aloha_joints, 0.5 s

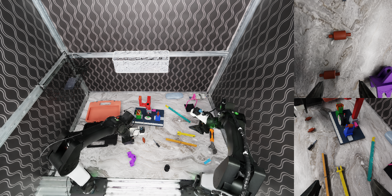R joints -21 81 71 -67 -49 -83, 300 -287 224, 41 65 -64, 89 -44 12, 74. L joints -35 96 62 -43 12 41, 257 84 70, 5 -29 -96, -98 -21 1, 54. Camera -82 -44 870, 66 4 -75, 3 -100 -3
[-0.618, 1.680, 1.088, -0.754, 0.209, 0.722, 0.57, -0.369, 1.406, 1.239, -1.170, -0.859, -1.443, 0.78]

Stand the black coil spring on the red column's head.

[-0.788, 1.614, 0.984, -0.564, 0.291, 0.567, 0.58, -0.369, 1.406, 1.239, -1.170, -0.859, -1.443, 0.79]
